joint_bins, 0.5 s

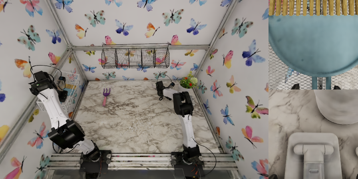R joints 16 140 101 -25 49 54, 541 -287 21, 47 -65 -60, -79 -61 3, 90. L joints 39 89 105 -77 2 40, 270 516 304, 40 29 -87, 3 -95 -31, 39. Camera -148 28 881, 65 3 -76, 3 -100 -2

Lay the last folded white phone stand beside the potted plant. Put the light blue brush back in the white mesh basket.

128 125 127 126 128 128 247 127 134 155 107 133 127 110
